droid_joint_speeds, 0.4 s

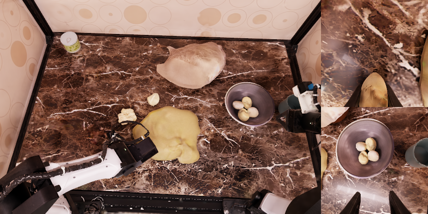R joints -31 78 63 -57 -27 -36, 277 -408 167, 48 22 -85, 12 -98 -18, 45. L joints -58 92 44 -40 -16 -85, 174 128 16, 24 13 -96, 49 -87 1, 35. Camera -2 8 866, 42 -1 -91, -1 -100 0

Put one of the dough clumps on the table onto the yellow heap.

[0.10, 0.24, 0.21, -0.14, 0.17, -0.65, 0.53, 0.00, -0.02, 0.00, -0.01, 0.01, 0.00, 0.65]
